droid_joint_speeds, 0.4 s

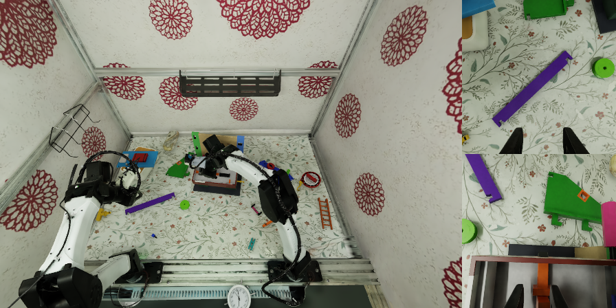R joints 38 121 104 -41 -20 -42, 385 72 140, 21 58 -79, 98 -11 18, 21. L joints 14 62 56 -60 17 30, 248 319 181, 46 -17 -87, -35 -94 0, 34. Camera -130 -64 879, 64 0 -77, -1 -100 0

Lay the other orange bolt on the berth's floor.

[0.02, -0.06, 0.30, -0.37, 0.00, 0.02, 0.77, 0.00, 0.00, 0.00, 0.00, 0.00, 0.00, 0.63]
